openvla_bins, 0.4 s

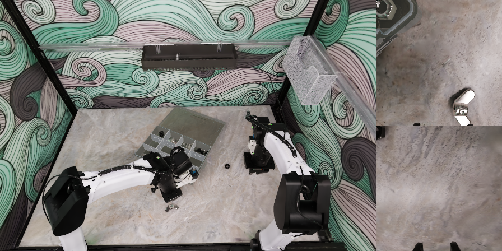R 255 180 844, 1 65 76, 100 1 -2, 25. L -60 261 839, 12 56 82, 44 71 -55, 41. Camera 881, -2 -65 -76

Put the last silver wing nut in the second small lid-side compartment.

128 128 128 128 128 128 66 130 139 131 125 131 132 114
